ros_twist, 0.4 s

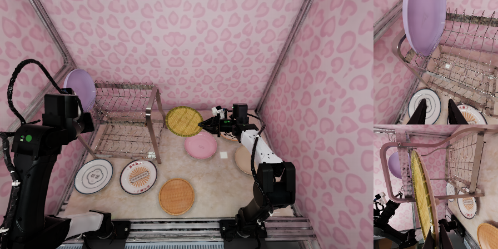R 380 -126 285, 21 96 -20, -1 -20 -98, 5. L 292 330 429, 75 33 -57, 33 -94 -11, 30. Camera -122 -60 890, 64 0 -77, -1 -100 -1

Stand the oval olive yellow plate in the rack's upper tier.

right_twist: {linear: {x: -0.043, y: 0.020, z: 0.104}, angular: {x: 0.13, y: -0.16, z: 0.02}}
right_gripper: {position: 0.000}
left_twist: {linear: {x: -0.043, y: -0.065, z: 0.015}, angular: {x: -0.40, y: 0.06, z: -0.31}}
left_gripper: {position: 0.030}
